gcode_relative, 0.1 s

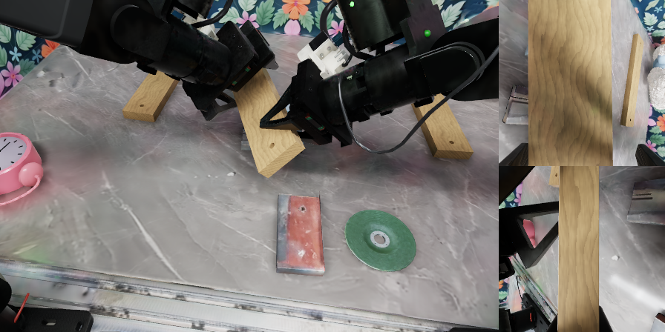R 248 2 128, 28 71 -64, 15 -69 -70, 19. L 329 36 139, 58 -52 -63, 17 -68 71, 83. Camera -104 28 419, 69 1 -73, 4 -100 2

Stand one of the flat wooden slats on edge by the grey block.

T1 G91 G1 X-0.4 Y-0.5 Z0.3 A-0.1 B0.1 C0.2 S0.0
T2 G91 G1 X0.0 Y0.0 Z0.0 A0.0 B0.0 C0.0 S83.8
